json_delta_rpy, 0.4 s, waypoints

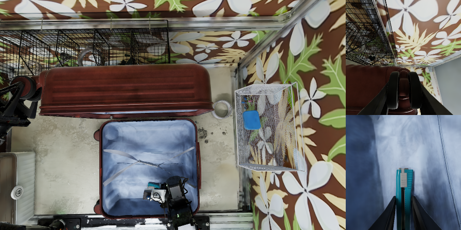R 172 -178 39, 6 49 -87, 99 -16 -3, 30. L 549 108 483, 75 -66 -1, 2 0 100, 46. Camera 449 -241 933, 7 0 -100, -2 -100 0

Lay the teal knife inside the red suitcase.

{"right": {"position": {"x": 1.5, "y": 5.1, "z": 2.1}, "rotation": {"roll": 1.8, "pitch": -1.6, "yaw": 0.9}, "grip": 0.49}, "left": {"position": {"x": 3.9, "y": 13.5, "z": 2.8}, "rotation": {"roll": 0.4, "pitch": 0.3, "yaw": 2.7}, "grip": 0.02}}
